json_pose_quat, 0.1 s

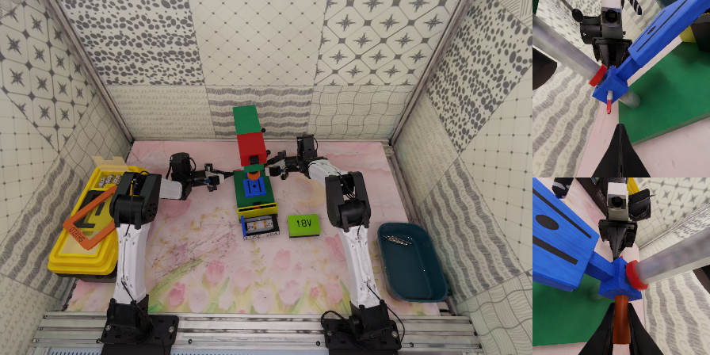R 537 -20 83, 12 95 -28, 64 14 76, 17. L 516 103 59, 30 -94 -15, -68 -10 -73, 0. Camera -120 -50 883, 60 2 -80, 2 -100 0
{"right": {"position": [0.537, -0.020, 0.083], "rotation": [0.160, -0.305, -0.739, -0.579], "gripper": 0.017}, "left": {"position": [0.516, 0.103, 0.059], "rotation": [0.139, 0.381, -0.654, 0.638], "gripper": 0.000}}

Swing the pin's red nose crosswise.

{"right": {"gripper": 0.010}, "left": {"position": [0.502, 0.102, 0.083], "rotation": [0.118, 0.378, -0.654, 0.644]}}
